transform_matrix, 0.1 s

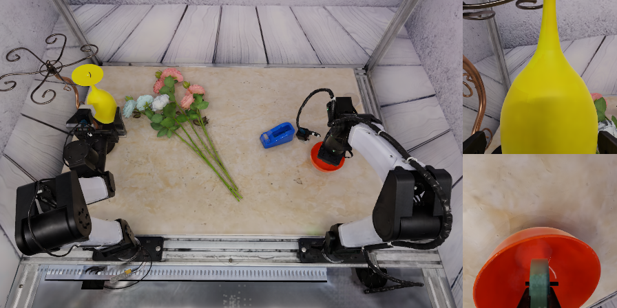R 288 -310 77, 19 -10 -98, 86 -47 21, 14. L 361 390 204, 99 7 9, 8 -99 -12, 94. Camera -110 -1 846, 46 0 -89, 1 -100 0
right matrix: 0.479 0.858 0.187 0.288 0.878 -0.468 -0.099 -0.310 0.003 0.211 -0.977 0.077; gripper: 0.014
left matrix: -0.081 0.084 0.993 0.361 -0.123 -0.990 0.073 0.390 0.989 -0.116 0.090 0.204; gripper: 0.094

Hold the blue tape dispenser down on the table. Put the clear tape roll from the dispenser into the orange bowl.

right matrix: 0.473 0.863 0.176 0.293 0.881 -0.463 -0.098 -0.311 -0.003 0.201 -0.980 0.059; gripper: 0.000
left matrix: -0.094 0.071 0.993 0.375 -0.127 -0.990 0.059 0.388 0.988 -0.120 0.102 0.208; gripper: 0.095
